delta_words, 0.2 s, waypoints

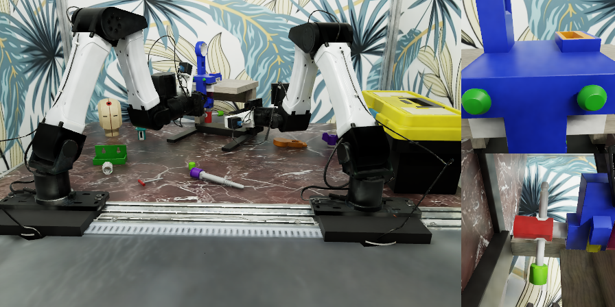R 9 260 1131, -80 8 59, -7 -100 5, 12. L -91 206 1121, 45 -4 89, 89 0 -45, 26. Camera 354, 0 32 95, 100 0 0

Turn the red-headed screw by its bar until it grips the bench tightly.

R down 1 tipaway 0 close 1 L right 1 down 1 away 2 tipaway 0 close 26
